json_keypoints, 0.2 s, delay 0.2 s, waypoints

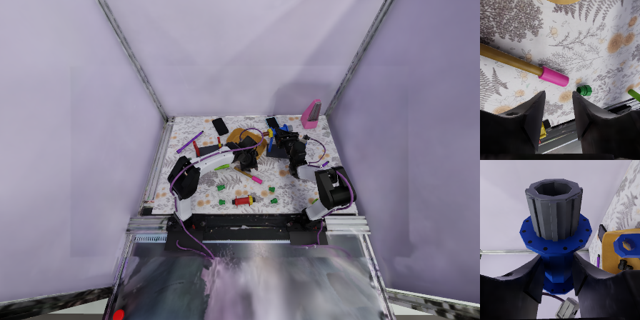R 435 -170 221, 98 19 1, 1 0 -100, 34. L 275 -42 99, 26 -37 -89, 4 -92 39, 39. Camera -174 11 958, 51 2 -86, 1 -100 -2
{"right": {"points": [317.6, -192.2, 219.8, 435.2, -169.7, 247.7, 435.6, -169.5, 194.0]}, "left": {"points": [243.2, 2.7, 206.2, 275.6, -68.8, 110.8, 273.4, -14.5, 87.6]}}

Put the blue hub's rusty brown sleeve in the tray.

{"right": {"points": [315.7, -192.2, 217.6, 433.4, -169.3, 228.5, 433.6, -169.3, 208.5]}, "left": {"points": [255.2, 27.5, 224.9, 277.0, -66.3, 147.5, 298.5, -19.5, 119.1]}}
